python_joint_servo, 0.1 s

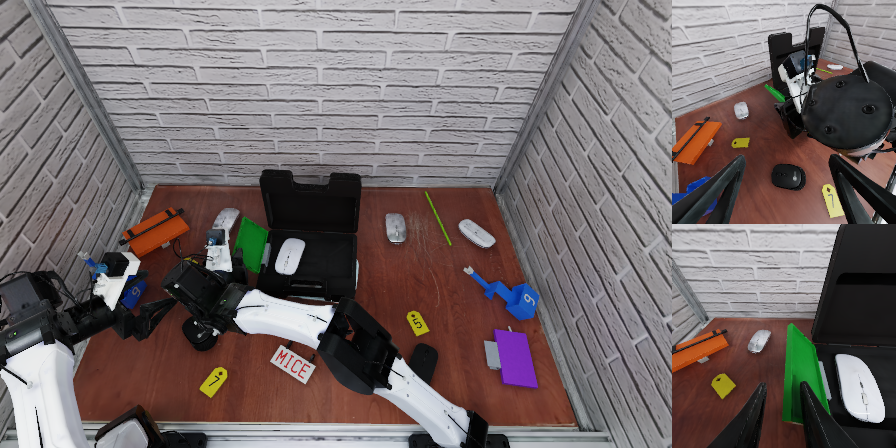R joints 67 141 121 -17 61 33, 377 187 162, 95 0 -31, 0 -100 0, 35. L joints 36 51 48 -56 62 56, 238 291 244, 71 -57 -41, -63 -78 -1, 90. Camera -119 -43 881, 63 -1 -77, 0 -100 2
right.servo_j([1.162, 2.462, 2.116, -0.296, 1.064, 0.577])
right.gripper.move(0.035)
left.servo_j([0.634, 0.887, 0.846, -0.972, 1.087, 0.977])
left.gripper.move(0.090)

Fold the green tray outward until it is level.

right.servo_j([1.170, 2.479, 2.134, -0.315, 1.058, 0.586])
right.gripper.move(0.036)
left.servo_j([0.633, 0.885, 0.845, -0.970, 1.084, 0.970])
left.gripper.move(0.092)
